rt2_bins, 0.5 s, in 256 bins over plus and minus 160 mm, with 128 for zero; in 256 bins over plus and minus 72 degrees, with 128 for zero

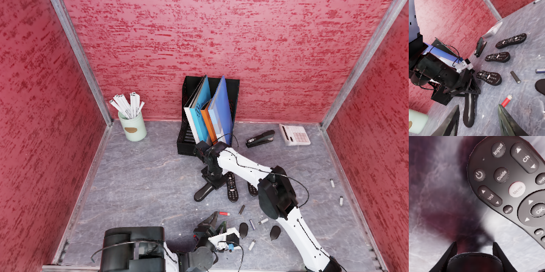R 366 25 18, 2 0 -100, -75 -67 -1, 44. L 179 16 114, 87 -47 -13, -41 -58 -70, 50. Camera -111 81 910, 65 -1 -76, -1 -100 1

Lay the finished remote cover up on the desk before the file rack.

0 128 128 127 128 128 128 255 128 128 128 128 128 128 125
